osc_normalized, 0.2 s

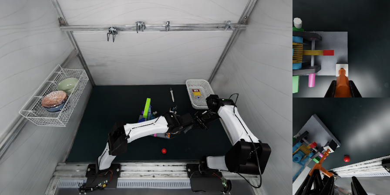R 210 -243 178, 1 48 -88, -72 -61 -34, 24. L 221 -107 157, 48 -9 -87, -19 -98 0, 20. Camera -134 37 862, 65 1 -76, 0 -100 -1

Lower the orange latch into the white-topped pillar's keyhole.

[0.000, 0.000, 0.000, 0.000, 0.000, 0.000, 0.49, -0.005, -0.004, -0.028, 0.000, 0.000, 0.000, 1.00]
